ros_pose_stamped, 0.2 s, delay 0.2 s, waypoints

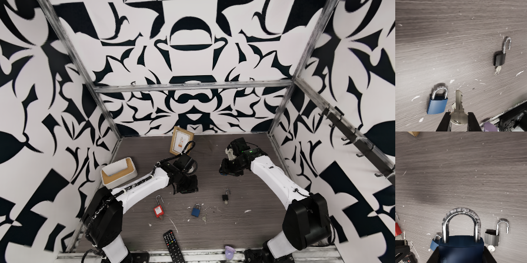R 340 -149 167, 25 39 -89, 1 -92 -40, 37. L 269 3 119, 1 -45 -89, -2 -89 45, 18. Camera -62 -17 877, 70 0 -72, -2 -100 -2
right_pose: {position: {x: 0.3403, y: -0.1485, z: 0.1674}, orientation: {x: -0.972, y: 0.020, z: -0.122, w: 0.201}}
right_gripper: {position: 0.0375}
left_pose: {position: {x: 0.2687, y: 0.0029, z: 0.1186}, orientation: {x: 0.973, y: -0.008, z: 0.009, w: 0.230}}
left_gripper: {position: 0.0183}

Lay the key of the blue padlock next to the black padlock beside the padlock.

right_pose: {position: {x: 0.3438, y: -0.1991, z: 0.1371}, orientation: {x: -0.995, y: 0.008, z: -0.097, w: 0.004}}
right_gripper: {position: 0.0000}
left_pose: {position: {x: 0.2825, y: 0.0111, z: 0.0715}, orientation: {x: 1.000, y: 0.002, z: -0.005, w: 0.022}}
left_gripper: {position: 0.0118}
